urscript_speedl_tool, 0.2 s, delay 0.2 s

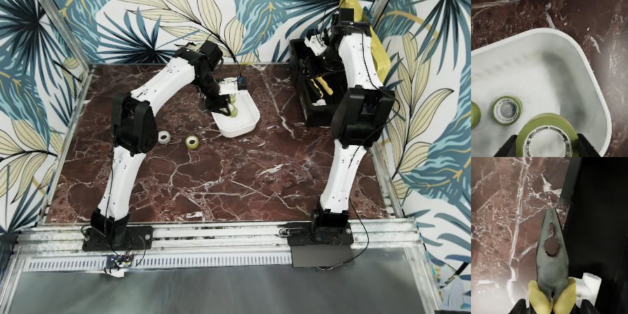R 269 662 682, -18 91 37, 93 3 38, 42. L -19 731 588, 50 87 -1, 1 -2 -100, 47. Camera 842, 1 88 47, 100 -1 0

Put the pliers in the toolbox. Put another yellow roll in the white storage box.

speedl(in_tool([0.036, 0.072, 0.110, -0.09, 0.06, 0.18]), a=5) # right
rq_move(197) # right
speedl(in_tool([0.016, -0.010, 0.069, 0.01, 0.02, 0.03]), a=5) # left
rq_move(156) # left
